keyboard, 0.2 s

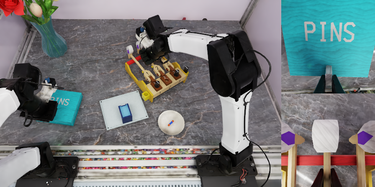R 37 650 567, -27 87 41, 83 0 56, 9. L -321 646 285, -1 99 15, 99 3 -12, 10. Camera 709, 1 86 51, 100 -1 0

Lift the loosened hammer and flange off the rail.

R> x9 L> d2 f2 s1 j1 x9
